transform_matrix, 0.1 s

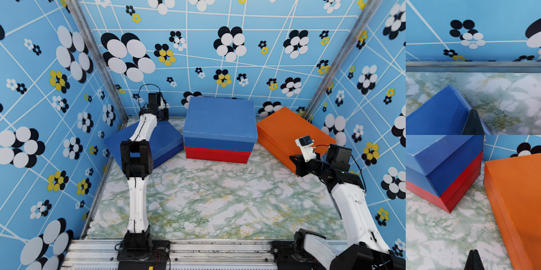R 312 -303 210, 73 35 -59, 42 -91 -1, 0. L 648 309 134, 72 2 -70, 1 -100 -1, 0. Camera -118 73 885, 63 0 -77, 1 -100 0
right matrix: 0.535 0.422 0.732 0.312 0.239 -0.907 0.348 -0.303 0.811 -0.011 -0.586 0.210; gripper: 0.000
left matrix: 0.695 0.014 0.719 0.648 0.000 -1.000 0.020 0.309 0.719 -0.014 -0.695 0.134; gripper: 0.000

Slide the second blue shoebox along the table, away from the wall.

right matrix: 0.534 0.423 0.732 0.312 0.240 -0.906 0.348 -0.303 0.811 -0.010 -0.585 0.210
left matrix: 0.697 -0.037 0.716 0.643 -0.031 -0.999 -0.022 0.266 0.716 -0.007 -0.698 0.152
